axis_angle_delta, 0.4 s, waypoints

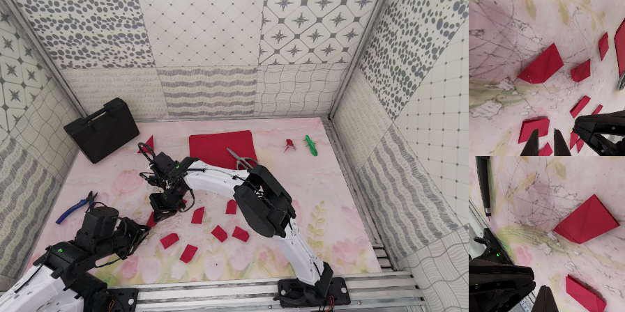R 214 164 76, -32 58 -75, 40 -63 -67, 0. L 180 195 66, 52 -39 -76, 58 -48 65, 15. Camera -106 -68 794, 62 -3 -79, -5 -100 0

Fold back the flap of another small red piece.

right position: 3.9 2.7 -2.5; rotation: -0.54 0.15 -0.83 5.7
left position: 1.2 2.6 -1.9; rotation: -0.92 -0.02 0.40 2.3; gripper: 1.6
